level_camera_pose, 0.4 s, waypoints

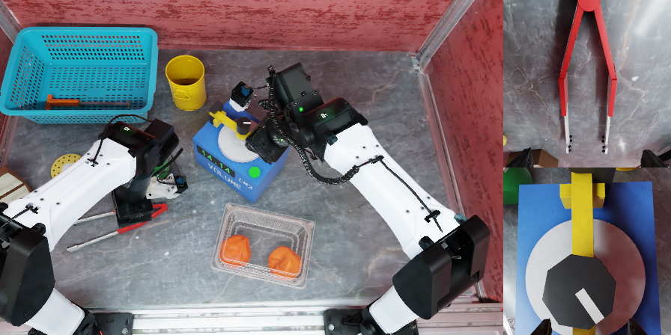R 50 666 353, -41 86 32, 60 -1 80, 44. L -225 764 228, -32 94 -11, 34 0 -94, 67. Camera 851, 5 92 39, 100 -6 0
R512666338459586532560499580044 L444691307468594489534500406067

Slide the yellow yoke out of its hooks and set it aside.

R512669338460586530559499581000 L444691307468594489534501406068
